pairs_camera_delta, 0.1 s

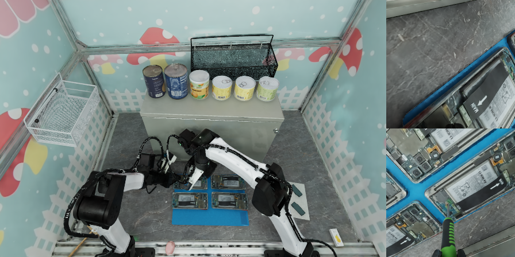R 36 190 854, 1 61 79, -80 -47 38, 12. L -71 232 949, 75 18 64, 64 8 -77, 0. Camera 908, -3 -62 -78

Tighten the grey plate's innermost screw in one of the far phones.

R: position x=+1 y=+7 z=+15 rotation rx=-1.0 ry=+0.8 rz=-0.5 grip=-12 | L: position x=-1 y=+1 z=+1 rotation rx=-0.6 ry=-0.5 rz=+0.2
